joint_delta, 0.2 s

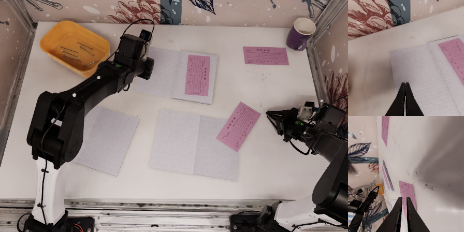R joints -29 95 40 -4 -46 37, 345 -362 50, 67 46 -59, -47 -37 -81, 7. L joints -24 131 98 -12 0 0, 547 59 62, 64 -29 -71, -41 -91 0, 0. Camera -1 -3 854, 39 -4 -92, -2 -100 3

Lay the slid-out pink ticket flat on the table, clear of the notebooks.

R477508502343439319499
